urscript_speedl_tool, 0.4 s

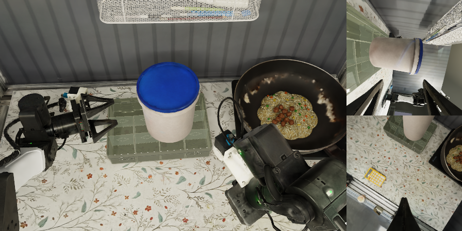R 115 626 251, -25 90 36, 82 0 57, 0. L -172 732 508, 94 6 35, 3 -99 10, 79. Camera 921, -1 83 56, 100 1 0

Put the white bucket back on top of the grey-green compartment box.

speedl(in_tool([0.000, 0.000, 0.000, 0.00, 0.00, 0.00]), a=5) # right
rq_move(255) # right
speedl(in_tool([0.000, -0.005, -0.026, 0.00, 0.00, -0.01]), a=5) # left
rq_move(38) # left
